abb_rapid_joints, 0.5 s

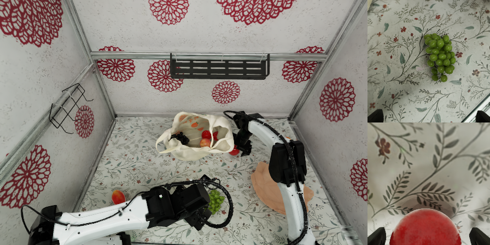R joints 13 142 124 -70 -8 39, 476 -167 28, 5 14 -99, -40 -90 -15, 88. L joints -68 68 52 -44 -13 -23, 146 47 152, 41 -37 -83, -67 -74 0, 93. Camera -96 73 818, 70 3 -71, 4 -100 -1
T_ROB_R: MoveAbsJ [13.0,141.5,124.0,-70.1,-8.2,38.5], vmax, fine, tool0;
T_ROB_R: g_MoveTo 87.9;
T_ROB_L: MoveAbsJ [-68.3,68.3,52.3,-43.8,-13.0,-22.6], vmax, fine, tool0;
T_ROB_L: g_MoveTo 92.5;

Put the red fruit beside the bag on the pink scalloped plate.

T_ROB_R: g_MoveTo 28.6;
T_ROB_L: g_MoveTo 92.9;
